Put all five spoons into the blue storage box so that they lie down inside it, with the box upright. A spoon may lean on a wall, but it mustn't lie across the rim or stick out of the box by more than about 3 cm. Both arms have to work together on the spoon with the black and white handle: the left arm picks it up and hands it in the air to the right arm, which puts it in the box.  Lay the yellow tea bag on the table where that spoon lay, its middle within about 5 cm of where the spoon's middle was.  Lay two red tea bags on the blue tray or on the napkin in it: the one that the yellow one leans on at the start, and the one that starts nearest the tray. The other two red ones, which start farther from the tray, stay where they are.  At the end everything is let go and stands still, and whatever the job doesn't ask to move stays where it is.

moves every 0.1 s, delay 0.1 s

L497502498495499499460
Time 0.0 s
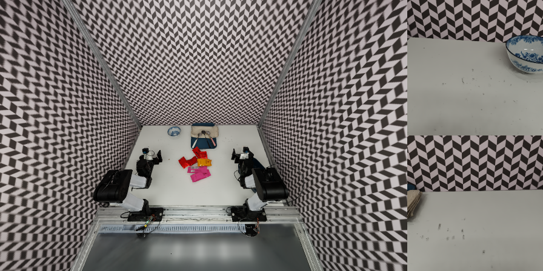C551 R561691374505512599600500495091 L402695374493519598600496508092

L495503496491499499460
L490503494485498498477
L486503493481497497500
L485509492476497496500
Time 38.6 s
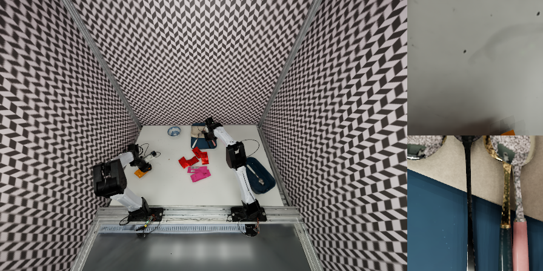C551 R505710412484593534596505529031 L389720356511597520573506432053

R501504505 L504505493498500497490
R500502505 L504505493498500497490
R500500504 L504505493498500497490
R500499503 L504505494498500497490
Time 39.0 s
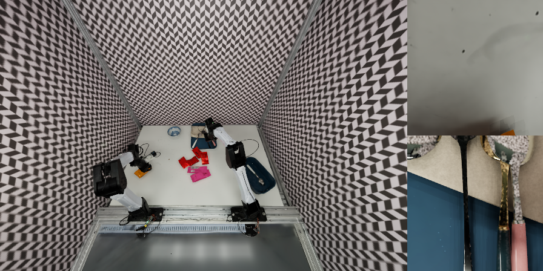C551 R506711412486593534596504529031 L390720355511597519573505432053

R500498503 L502504496
R499499503 L501502498
R500499502 L501502498
R500499502 L501501498
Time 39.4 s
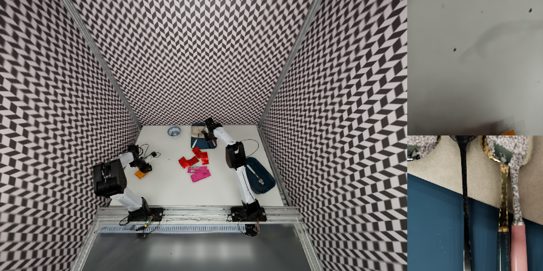C551 R506711412486593535596504529031 L390721354513597519573503432053

R500499502 L501501498
R500499502 L501501498
R500499502 L501501498
R500499502 L501501498
R500499502 L501501498
R500499502 L501501498
R500499502 L501501498
R500499502 L500501498
R499502503502500500500 L500501499500500500526
R497504504 L500501499500500500526
R497506504 L500500500500500500523
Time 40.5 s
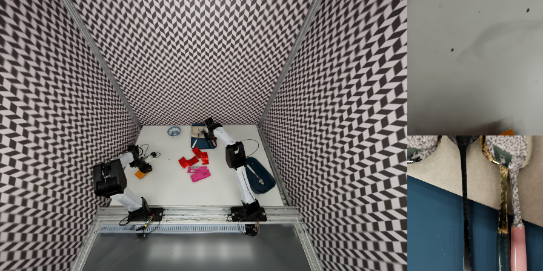C551 R506711413485592536596504529031 L390721354513597518573503432066

R497510502502499499500 L499497500
R496511502 L499494500
R497511502 L499492500
R497512502501498499500 L498489501
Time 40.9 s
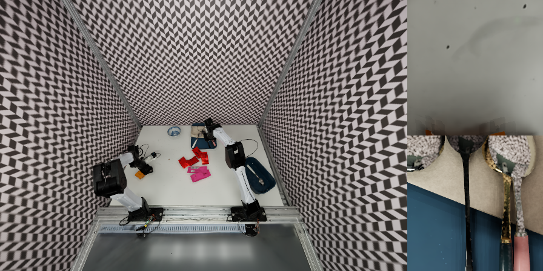C551 R504712414485592538596503529031 L390722353514598517573502432077

R498514502 L498486502
R498514501501498498500 L497484504
R498515501 L496481506504500501500
R498515500500498498500 L495478508505500501500
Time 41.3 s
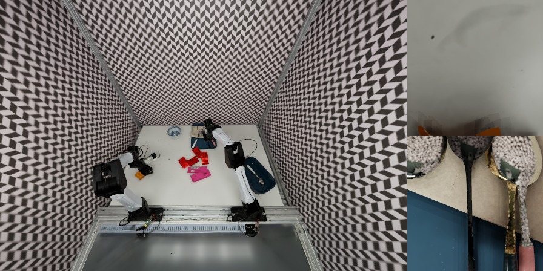C551 R503714415485591539596503529031 L391722351515598514573499432077

R498515500 L495478509505500502500
R499515501500498498500 L496478508505500502500
R499514501 L497478507505501502500
R499513502 L496478507505500502500
